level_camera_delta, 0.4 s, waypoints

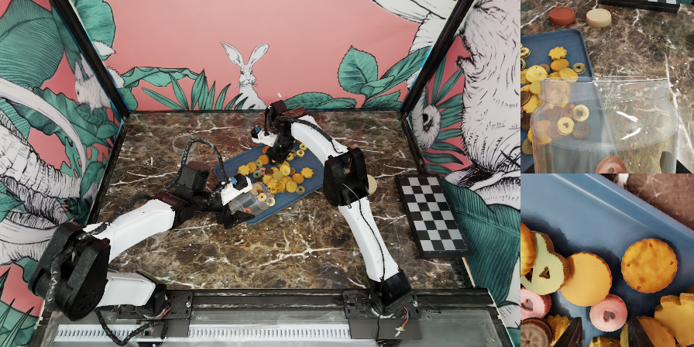R 41 847 624, -23 97 11, 52 2 86, 37. L -51 743 388, 82 53 21, 26 -2 -96, 82. Camera 871, -1 83 55, 100 2 0

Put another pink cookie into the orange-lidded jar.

R501496504505467512499 L500500500500500500459
